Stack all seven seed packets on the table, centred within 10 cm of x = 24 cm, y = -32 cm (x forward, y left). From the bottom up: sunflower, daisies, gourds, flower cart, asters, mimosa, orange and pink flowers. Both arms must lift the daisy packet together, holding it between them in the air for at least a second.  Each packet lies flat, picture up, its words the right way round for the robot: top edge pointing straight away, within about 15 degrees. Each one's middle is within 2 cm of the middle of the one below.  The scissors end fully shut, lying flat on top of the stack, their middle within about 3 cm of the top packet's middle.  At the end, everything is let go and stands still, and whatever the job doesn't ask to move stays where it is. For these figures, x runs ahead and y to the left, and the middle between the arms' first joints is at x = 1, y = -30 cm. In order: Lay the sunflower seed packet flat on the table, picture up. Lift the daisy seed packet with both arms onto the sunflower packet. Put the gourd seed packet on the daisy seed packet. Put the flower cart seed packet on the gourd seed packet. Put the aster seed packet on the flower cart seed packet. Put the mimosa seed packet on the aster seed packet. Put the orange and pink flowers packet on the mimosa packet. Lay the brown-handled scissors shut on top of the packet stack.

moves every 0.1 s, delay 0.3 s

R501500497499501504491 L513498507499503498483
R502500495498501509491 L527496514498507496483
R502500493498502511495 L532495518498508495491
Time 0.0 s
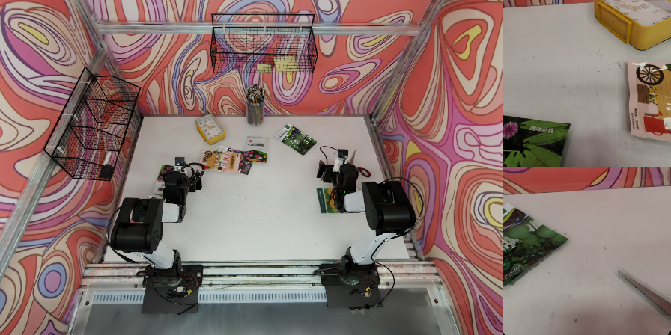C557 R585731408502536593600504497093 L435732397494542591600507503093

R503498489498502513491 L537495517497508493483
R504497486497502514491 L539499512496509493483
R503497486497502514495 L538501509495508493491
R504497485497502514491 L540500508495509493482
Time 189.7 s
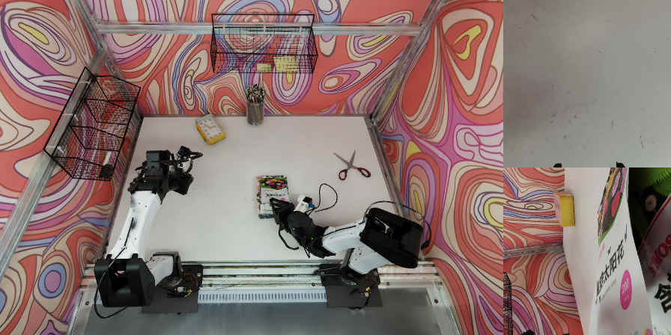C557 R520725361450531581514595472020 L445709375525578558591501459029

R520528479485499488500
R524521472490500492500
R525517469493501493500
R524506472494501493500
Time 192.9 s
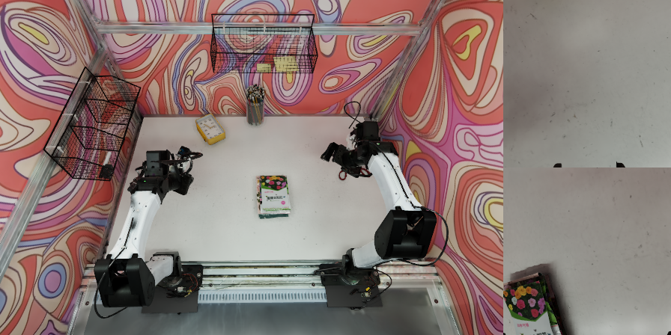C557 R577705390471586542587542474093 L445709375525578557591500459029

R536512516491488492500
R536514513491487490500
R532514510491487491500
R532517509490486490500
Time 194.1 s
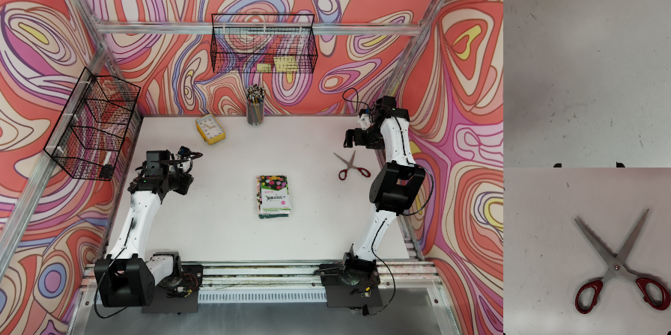C557 R605711412489595529599511503093 L445709375525578557591500459029

R508522493492495497500
R507524493492496498500
R506523494493497499500
R505522494493497500500
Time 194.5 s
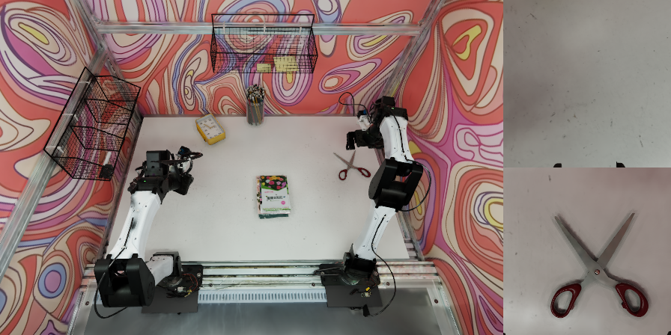C557 R608715413495597525599503510093 L445709375525578557591500459029

R504524494493497500500
R503525492492498500500
R502522491492499501500
R501520490492500502500
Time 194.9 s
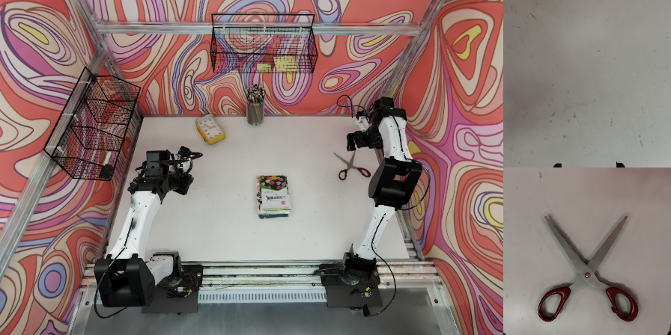C557 R610717414498597525599499514093 L445709375525578557591500459029

R501518490493500503500
R500518490493500503500
R500518490493500503500
R499516490493500503500
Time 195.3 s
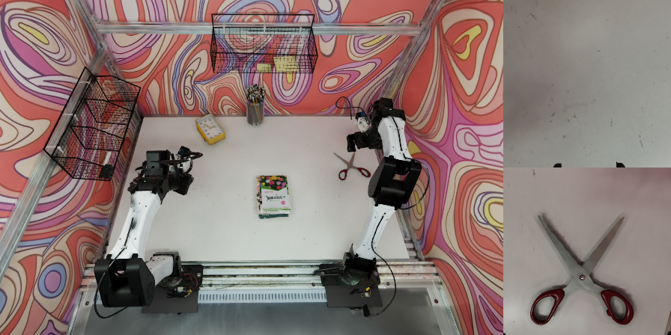C557 R611718415499597524599497515093 L445709375525578557591500459029

R500511492495501503500
R499504494497501502500
R499500496
R498499498
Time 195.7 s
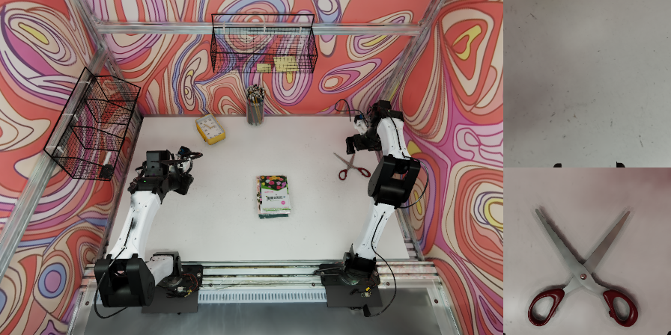C557 R611722414498598520599498516093 L445709375525578557591500459029

R498499499
R499498499
hold
R499498500
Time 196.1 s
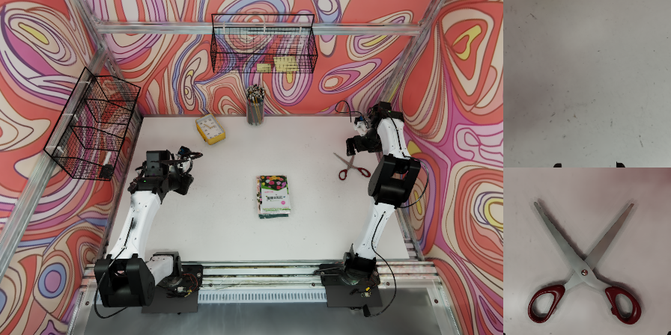C557 R611723412497598519599500515093 L445709375525578557591500459029

R500498500
R500498501
R500497501
R500497501
R500497501
R499509509
R498521517
R497533523500501500500
R497543528
R496543528
R496535527503500499500
